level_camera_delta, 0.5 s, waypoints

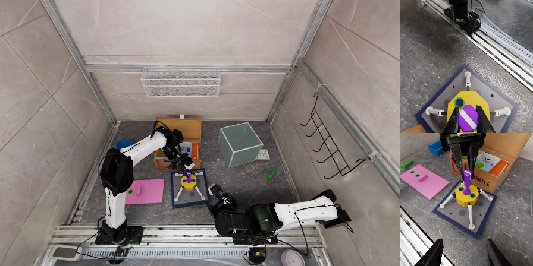R 56 691 228, -53 53 66, 78 1 62, 50. L -50 739 366, 59 63 -51, -65 -1 -76, 19. Camera 905, 1 76 65, 100 -1 0

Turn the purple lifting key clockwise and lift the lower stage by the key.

R500500500500500500501 L499453498500494497481
